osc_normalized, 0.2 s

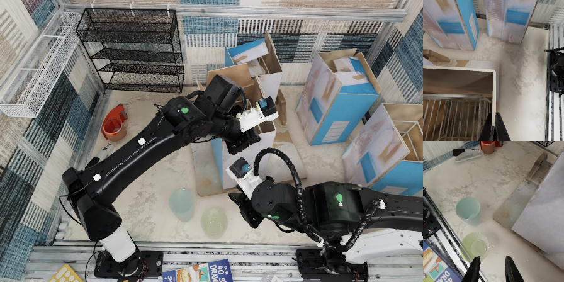R 113 -13 266, 53 58 -62, 73 -68 -1, 26. L 246 -68 306, 18 -72 -67, -97 -22 -2, 3. Camera -138 40 861, 56 1 -83, -1 -100 -2

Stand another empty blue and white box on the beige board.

[-0.007, 0.109, -0.069, -0.040, 0.028, 0.048, 0.44, -0.002, 0.003, -0.018, 0.016, 0.010, 0.000, 1.00]
